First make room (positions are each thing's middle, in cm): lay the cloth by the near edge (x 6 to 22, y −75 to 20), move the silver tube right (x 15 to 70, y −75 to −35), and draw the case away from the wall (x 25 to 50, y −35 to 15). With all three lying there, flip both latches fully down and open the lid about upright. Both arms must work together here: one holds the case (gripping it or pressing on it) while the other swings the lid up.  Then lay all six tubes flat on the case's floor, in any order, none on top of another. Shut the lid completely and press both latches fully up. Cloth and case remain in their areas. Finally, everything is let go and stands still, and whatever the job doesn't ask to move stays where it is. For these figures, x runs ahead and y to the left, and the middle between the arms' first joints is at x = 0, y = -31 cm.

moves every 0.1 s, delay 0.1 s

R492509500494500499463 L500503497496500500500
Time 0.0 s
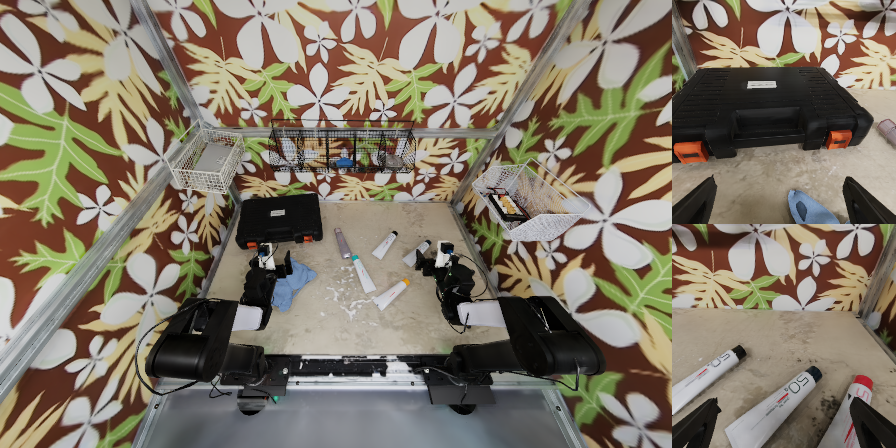C551 R592673354500521598600496501094 L445671353500520598600496501094

R485518500488500499462 L500506493493500501500
R465521506481498497480 L502503487489502502500
R451516512478498496500 L503500483486504503500
R439511518476497496500 L506503481481506504500
R439513518474498495500 L509509480476509505500
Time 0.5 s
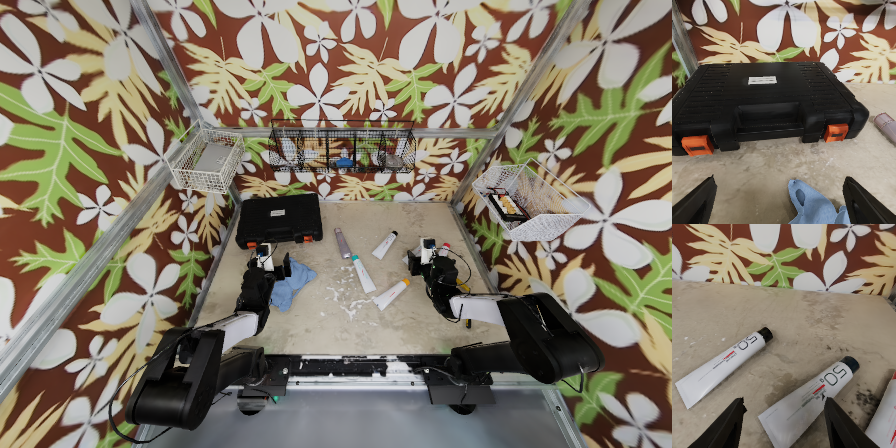C551 R577677357493537593599494510057 L445668349500526597600497500094

R440520517471499494500 L512519477470512507500
R441528515469499493500 L513525472466514508500
R441529513469498493500 L514526467462515510500
R442526512470498493500 L514524463461517511500
R445523511472498493500 L515520459458519512500
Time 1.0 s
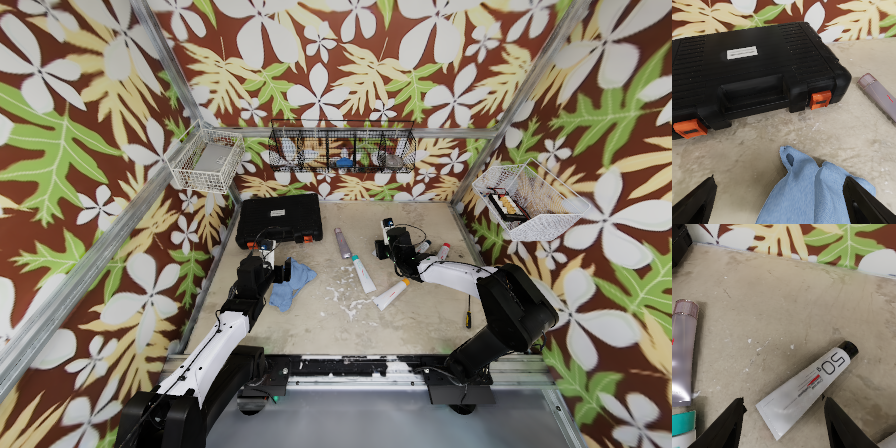C551 R547678369486562577597494522057 L448667343509552585599503488094

R446522510473498493500 L516519455456520512500
R450522507474497494500 L518516453453521512500
R454522505475497495500 L517514452452522513500
R460520503478497495500 L514510457458520511500
R464517502480497496500 L512506463464517510500
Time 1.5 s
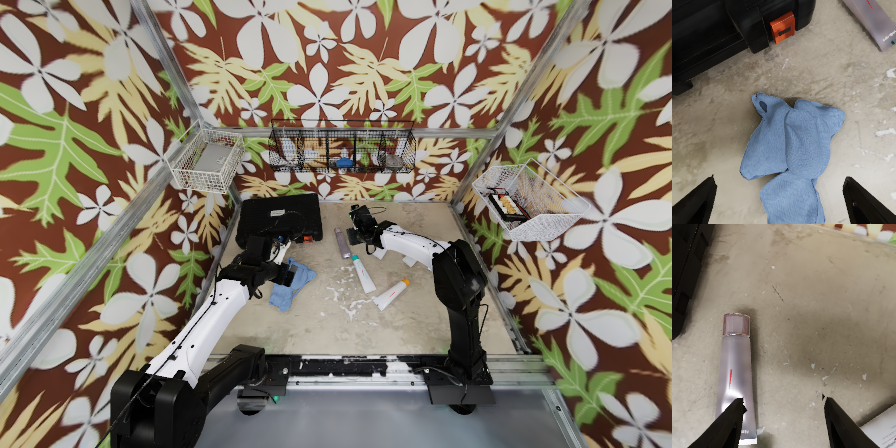C551 R522681380485579559595497530057 L455668335514586548593506463094

R472513500485498497500 L508503472475512507500
R478510499488498498500 L506500483483509504500
R486507498492499498500 L502499487490505502500
R489505500495500499500 L501499490494503501500
R495506497496500499500 L501499491495502500500
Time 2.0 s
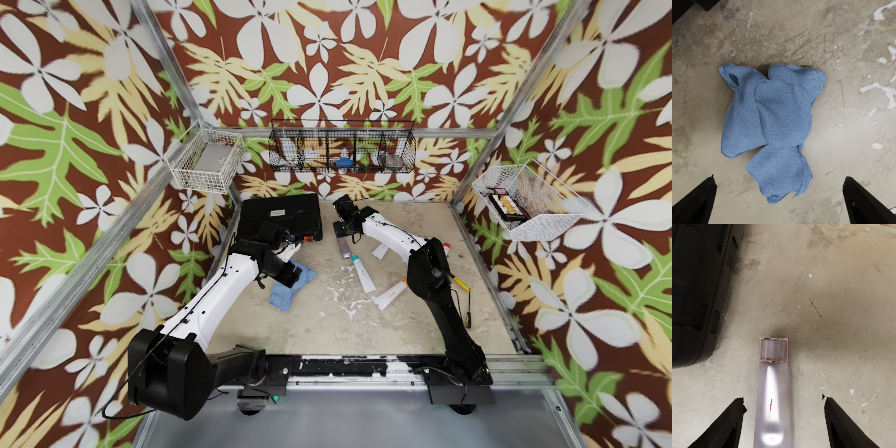C551 R510682386483585550594499533057 L458669330512596525588502452094

R497507495496501499500 L501498493496502500500
R499507495496501499500 L501498494497502500500
R498506496497501499500 L502498495497502500500
R498506497 L502499496
R498506497 L502499497
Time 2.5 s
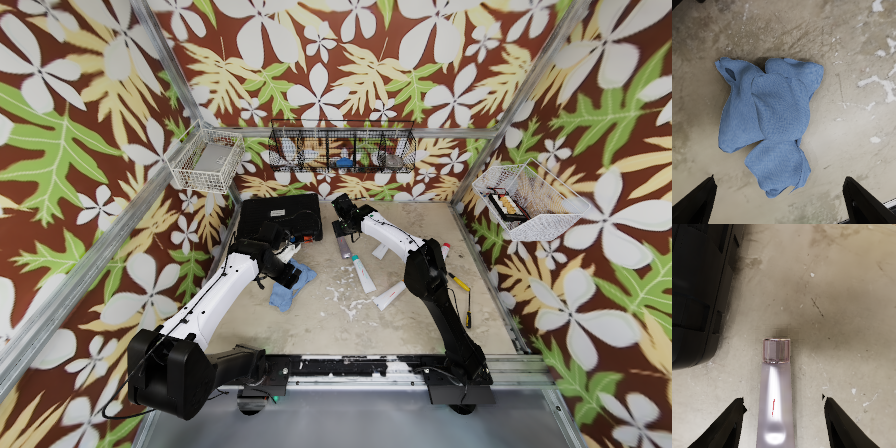C551 R510682385484586548594500533057 L458669329512597523587501451094

R498506497 L501500498
R498504498
hold
hold
hold
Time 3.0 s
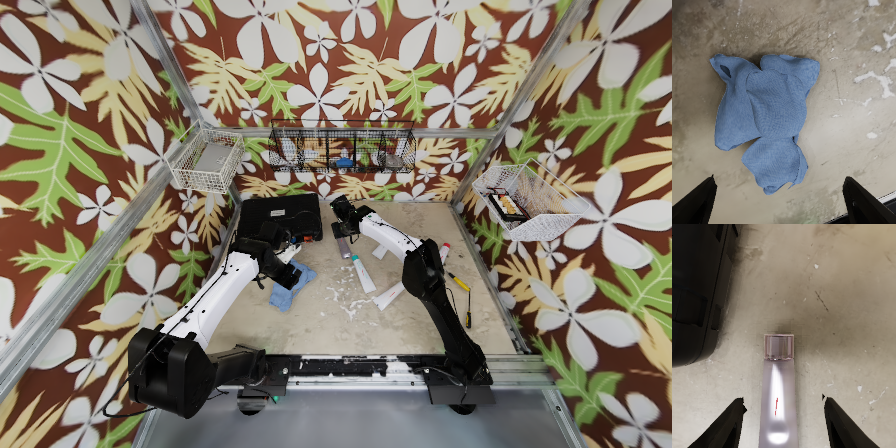C551 R509684385485587546595499532057 L458669328512597521587500450094

hold
hold
R497508503501501501500 L499508509503497499500
R494518506502502502500 L497516517505493499500
R493530508502502502500 L497531520505492499500
R493541508 L496543518503491499500
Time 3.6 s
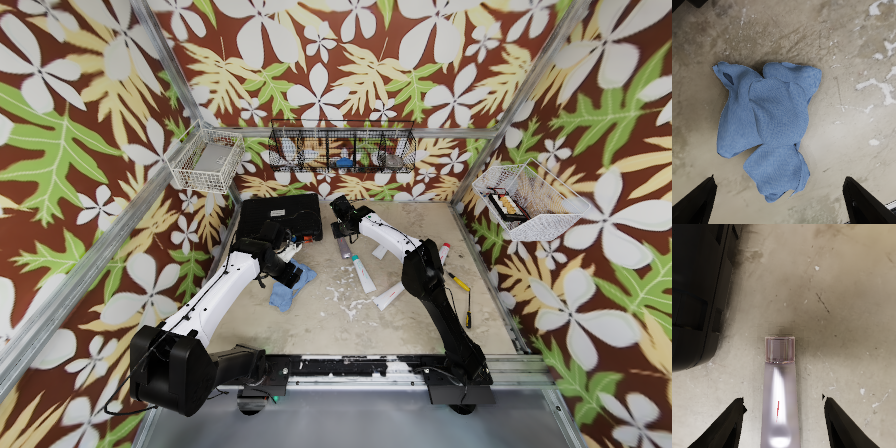C551 R508685385484587547595500531057 L459671330513596523587501451094

R496541507500501500500 L496545514501492500500
R498535506 L497540513502494500500
R498523505501500500500 L498531512502495501500
R499513505 L498526509502496501500
R499507505 L497519505502496501500
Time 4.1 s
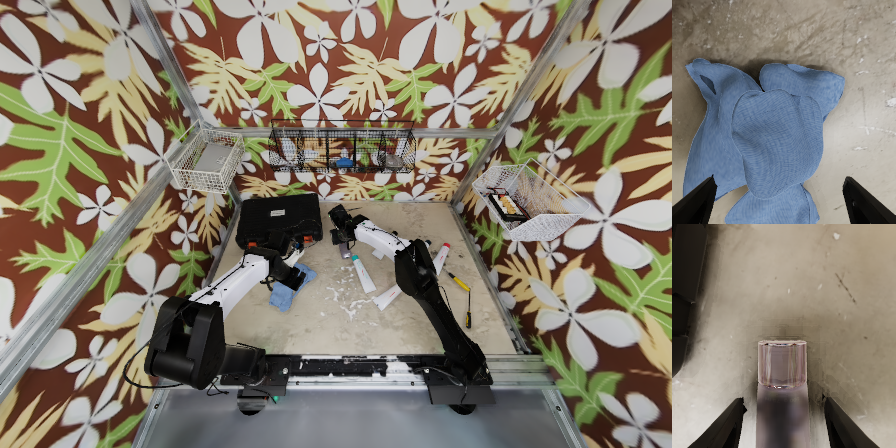C551 R507698386485588546595500531057 L459686333512597522589499454094

R500505503 L496516501501497501500
R501506502 L496513499500497501460
R502506502 L496512498499497501460
R502506501 L497512496498498501460
R502506501 L497510494498498501460
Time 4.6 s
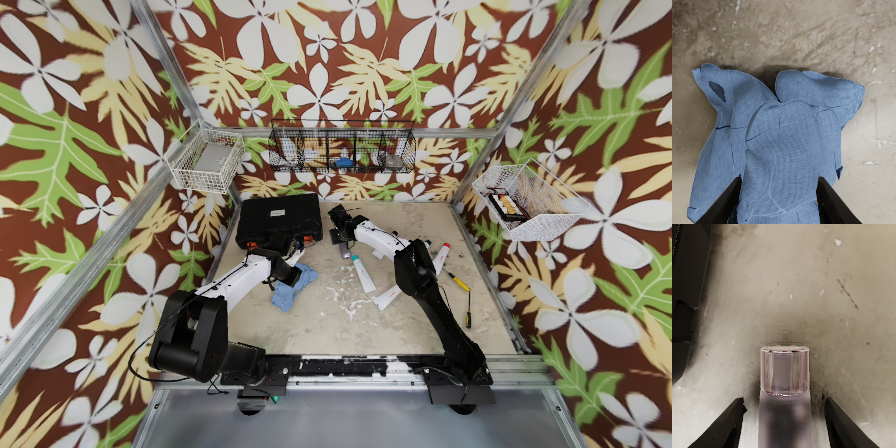C551 R506698387484587547595501531057 L459688335511596524589501455051

R502505501 L496510494498498501460
R502503501 L496511491496497501462
R501502501 L496511490496497501462
L496511490496498501462
L496510491496498501490
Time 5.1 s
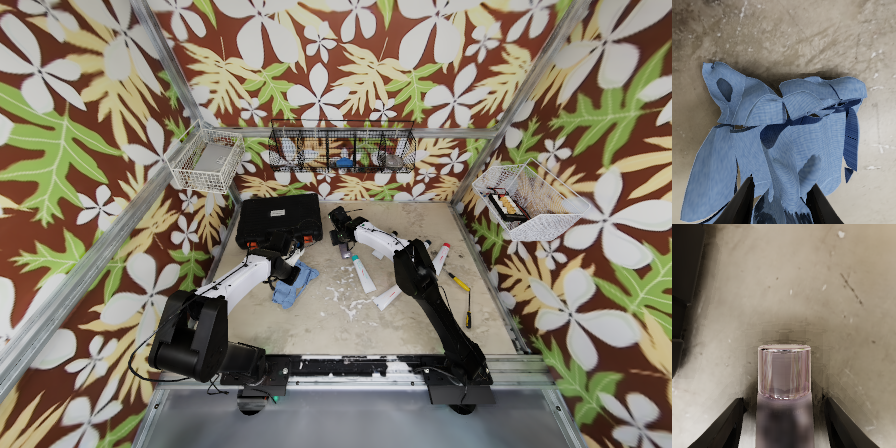C551 R507700387484587547595501531057 L459688336511596526590502456039

L496510491496498501490
L497509490496498501490
L497509490496498500490
L497509490496498501490
L497509490496498501490
R501499501500501499468 L496501484493498501490
R501499501500501499468 L493493479490498502490
R501499500500500499483 L484472476491495501490
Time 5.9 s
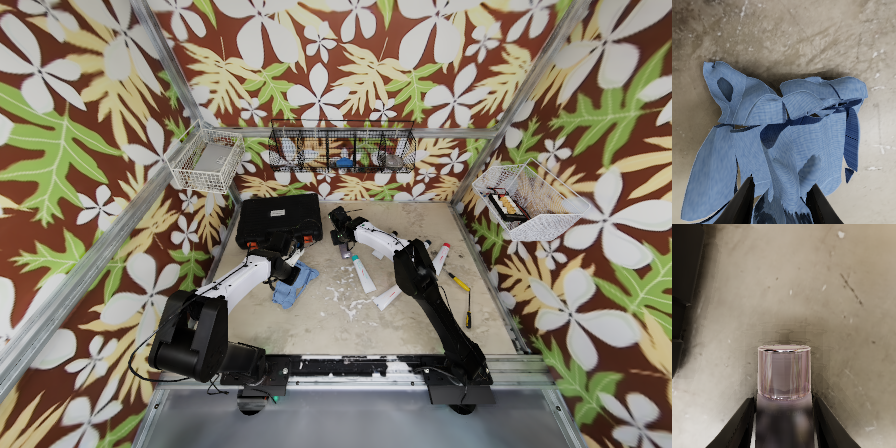C551 R507700387484587547595501531036 L459688336511596526590502456038

R502499499499500499495 L476452473491492501490
R504490495498500498495 L457459464493485500467
R507480491497500498495 L441470461496479500467
R510457489498502498505 L431486455496476500467
R512434489500503500500 L432496450494477500490
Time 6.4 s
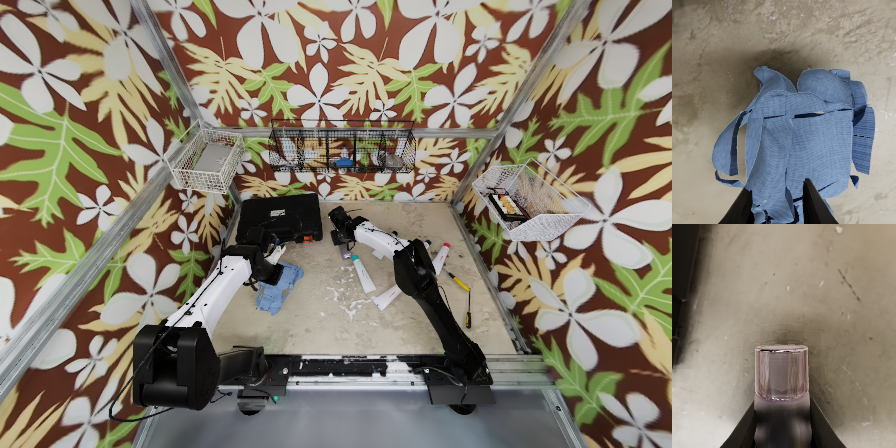C551 R508700386486588545595499531030 L443676328506597522597500475034

R528419485503513502500 L440499454494481500490
R541406485508523506500 L445498459496483500490
R562421478509535506500 L451498465498486501490
R578446474508544505500 L454498469498488502490
R588475472506548504500 L460503476499490502490
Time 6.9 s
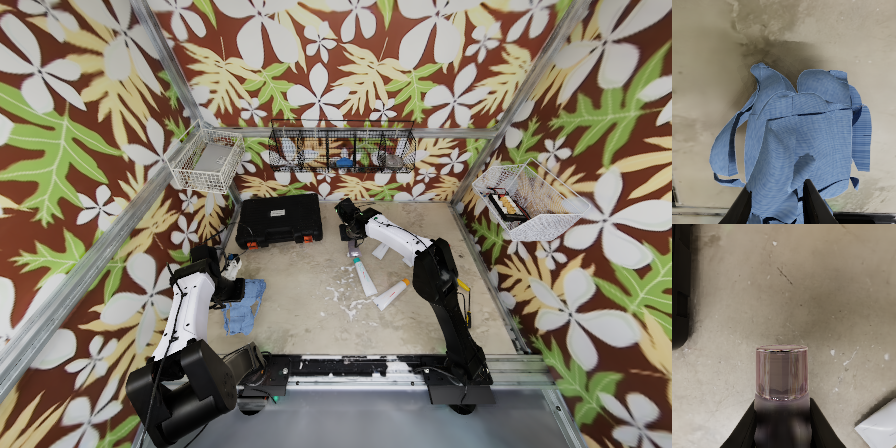C551 R520680377496588547599498512030 L417676311499599516600499509034

R590491471505549503500 L464507481500491502490
R580494475506544503500 L472515488500493502490
R570489479508540504500 L478521493500495502490
R552493487510529505500 L484520497500497502470
R541501490510520505500 L487517498500498502474
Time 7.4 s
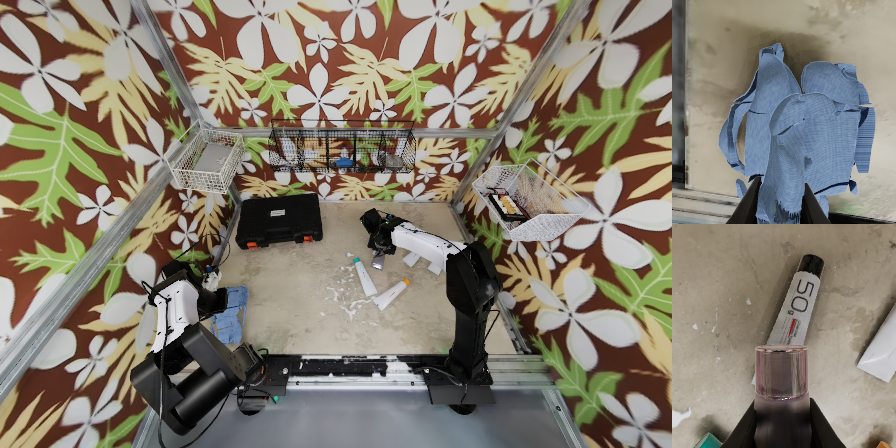C551 R552683364522589541592495461030 L405682304497599513597500524027

R527510494509511504500 L491511498500499501474
R518515497508506503500 L495510496499500500474
R509513503508503502500 L496508496
R504510506508502502500 L497506495
R502510507507502502500 L497506494
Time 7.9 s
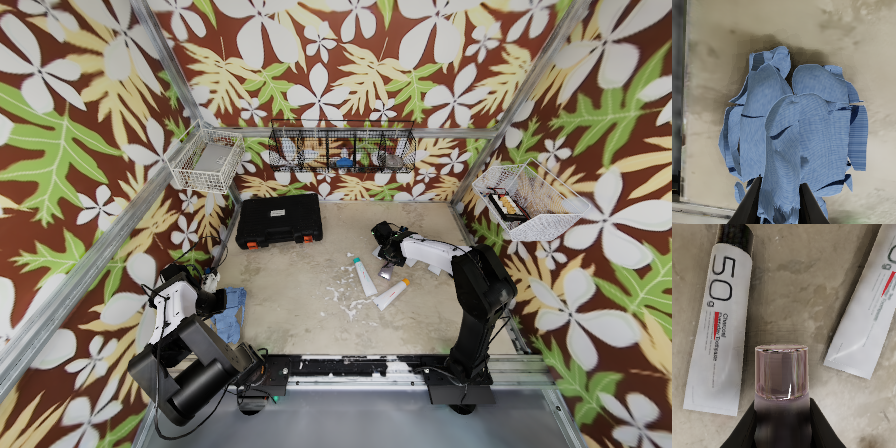C551 R562694359526588539587497451030 L404685305498599515597498525026

R503515505505502501500 L498506493497500501490
R505516501503502499500 L498505493497499501490
R507514499501502499500 L498505493497499501490
R506505500502503499500 L498505493497499501490
R505499501502502499500 L498505493497499501490
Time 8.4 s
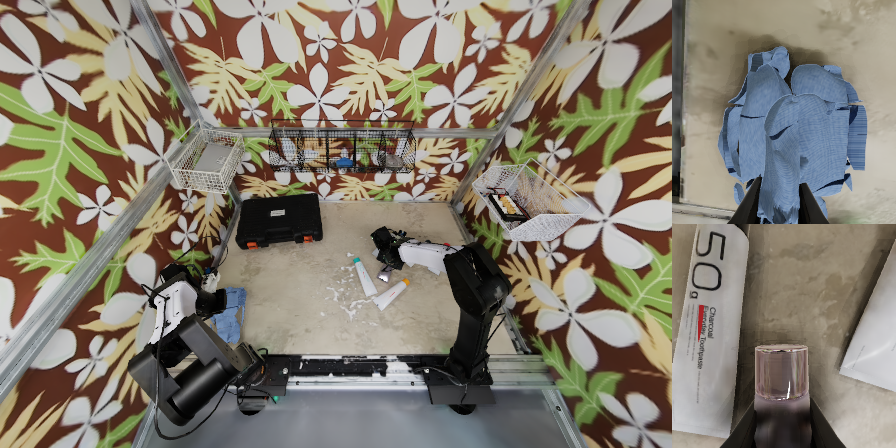C551 R561700359525588542587499451030 L404685305499599515597498524026

R506500499 L498505493497499501490
R506500499 L497505493497499501490
R506499499 L498505493497499501490
R506500498 L498505493497499501490
R506499498 L497505492497499501490
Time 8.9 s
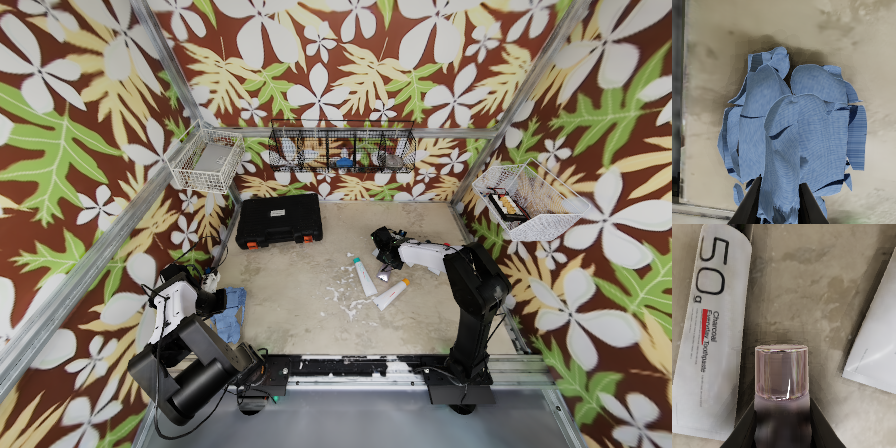C551 R561700360525587543587500450030 L404685305499599516597498524026

R505499498 L497505492497499501490
R505499498 L497505493497499502490
R505499498 L498505493497499502490
R504499498 L498505493497499502490
R503500498 L498504493497499502490
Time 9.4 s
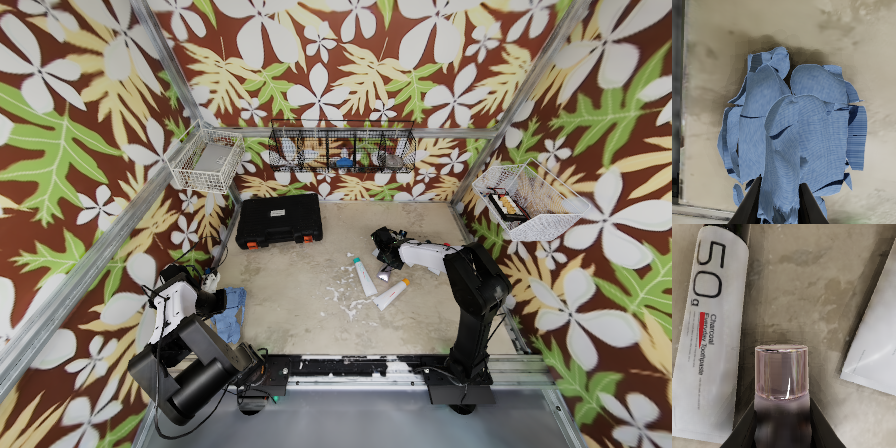C551 R562700360525587543586500449030 L404685305499599516597497525026

R502500497 L498504493497499502490
R502500498 L498504493497499501490
R501500498 L498504493497499501490
R501500498 L498504493497499502490
L498504493497499502490
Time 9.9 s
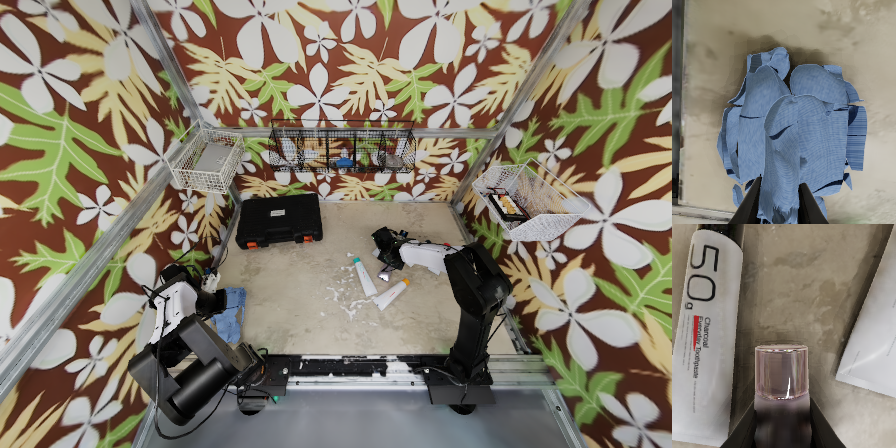C551 R563700360526586543586500449030 L404685305499599516597497524025

L498504493497499502490
L498503493497499502490
L498503493497499501478
L498503493497499501479
L498503493497499501479
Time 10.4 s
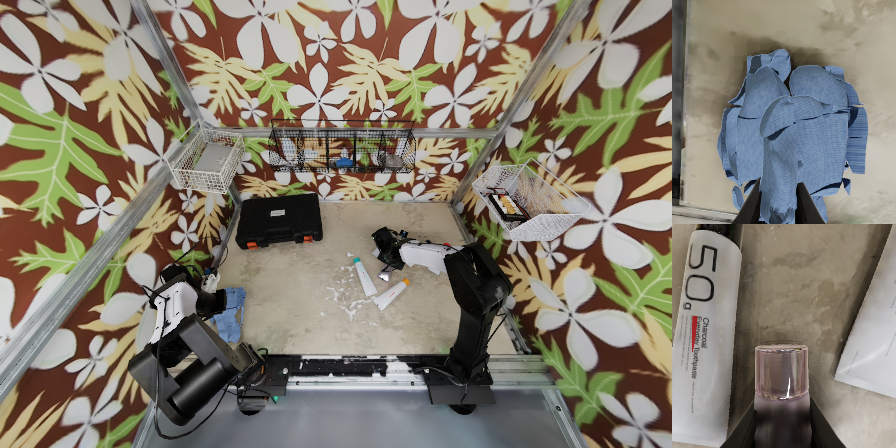C551 R563700360526586543586500449030 L403685305498599516597498525022

L498503493497499501490
R499499500500500501519 L499503493497499501540
R498499500500500501519 L499503493497499501540
R498499501500500501512 L498502494497500501540
R495499503 L498500497499500501515
R495499503 L498499498499500501509
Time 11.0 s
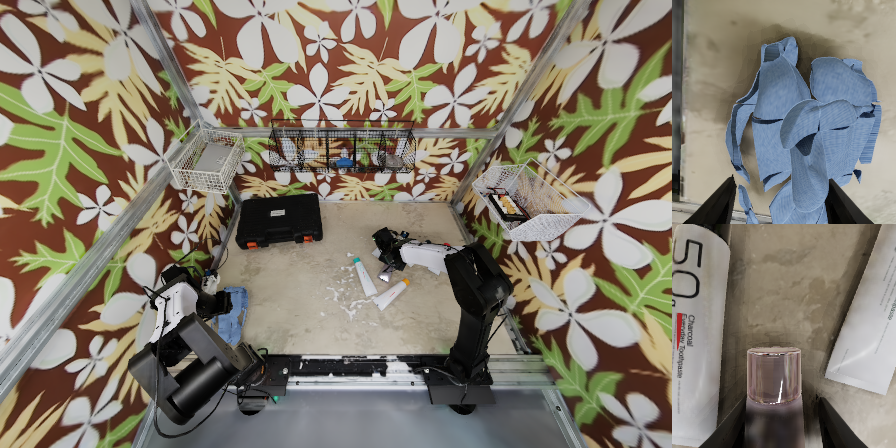C551 R564700358528587541585497448048 L403686303497599513597499525069

R495499503 L499498499
R495499503
R495499503
R495499503 L500498501
R496499502 L501498500
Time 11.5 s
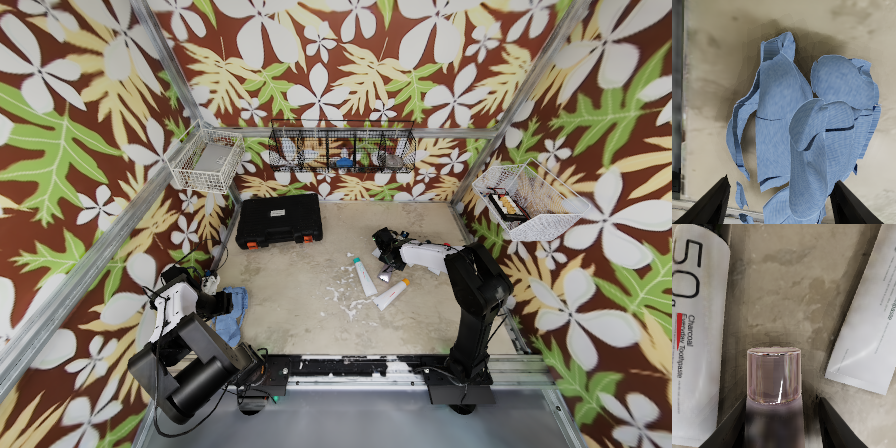C551 R564700358528587541585497448048 L403687303497599513597500525074

R497499501500499501500 L502498499500500499500
R499490498498500500500 L505490497499501498500
R501481495497500499500 L507481495498501497500
R502459494497499499500 L506461504500505501474
R502441493 L503444514504509505474
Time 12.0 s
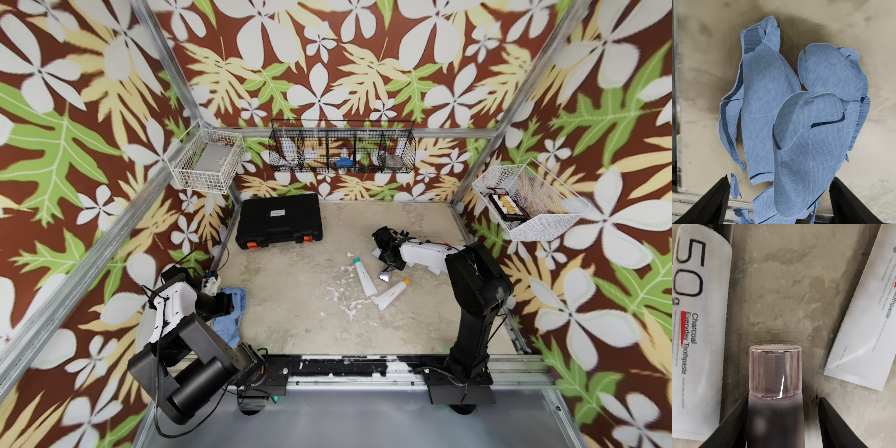C551 R564698358527588539586496448048 L404685301499600510597498525068

R494430489500495500512 L511450537510524511486
R487430483501491501512 L521464554513537515500
R473457457498480500507 L532482561513545516500
R463481436497472500500 L530488565515547517500
R462504421494468499500 L527488568517546518500
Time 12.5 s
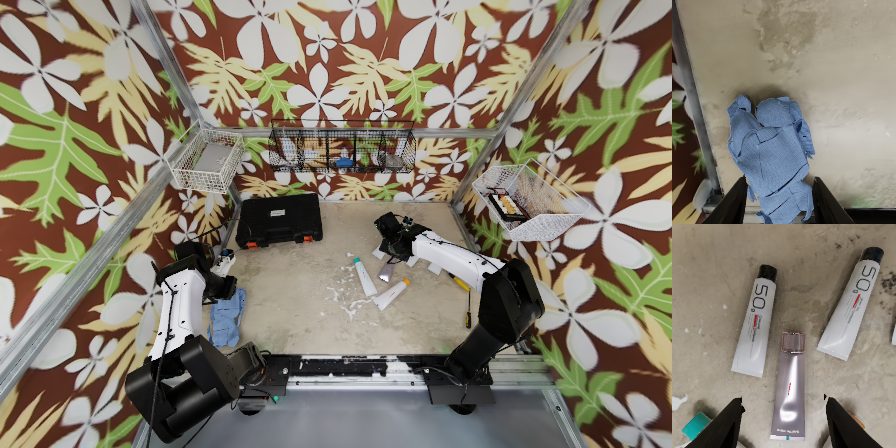C551 R557674353518586547591503459059 L412671317492597522598511486049

R465515418494468498500 L528489569517547518500
R472516432495473498500 L529492569517548518500
R476515444497477499500 L530492569517549518500
R485511465499484500500 L531489571518549518500
R492508478500490500500 L534487572519550518500
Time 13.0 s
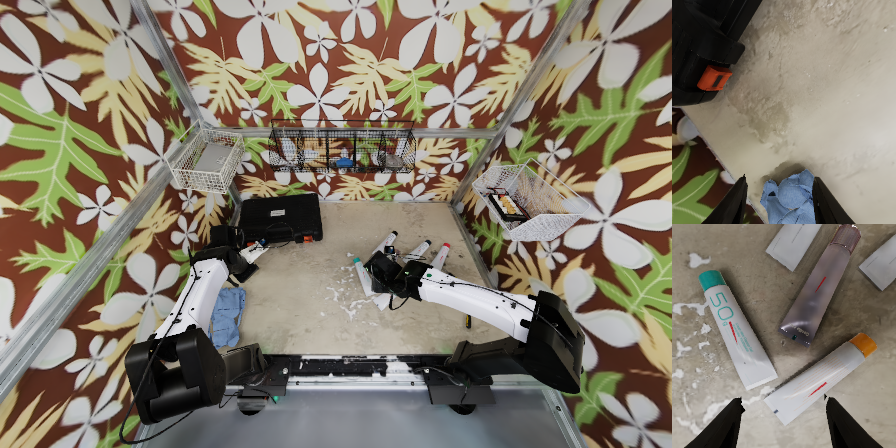C551 R544678323502590544600499497060 L425671339494591541569533435049

R496504491500495500500 L535485576520549516500
R498501497 L536483577521548515500
R498501499 L529494569517536510500
L523505560514525506500
L516509542509515502500
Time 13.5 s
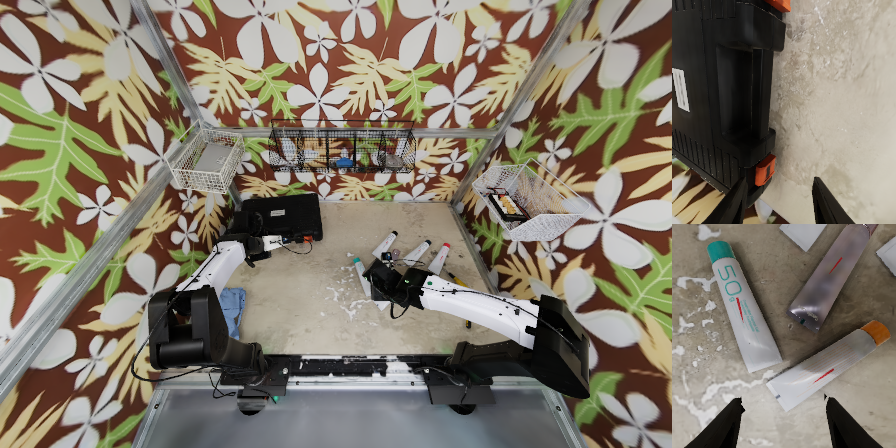C551 R543679319500591543600500502060 L435673361504585552520551416049

L512507529507508500500
L510496521507505498500
L510490518507504498500
L509490515506503497500
L509491514506503497500
